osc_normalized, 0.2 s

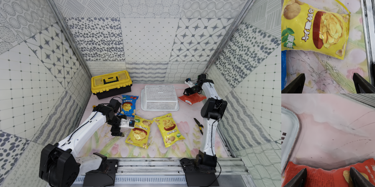R 578 -398 51, 39 21 -90, 41 -91 -4, 74. L 196 169 131, -6 -39 -92, -99 15 1, 86. Camera -41 61 799, 63 0 -78, 0 -100 0

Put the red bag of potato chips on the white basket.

[-0.002, 0.000, 0.003, 0.003, 0.002, 0.000, -0.57, 0.000, 0.000, 0.000, 0.000, 0.000, 0.000, -0.84]
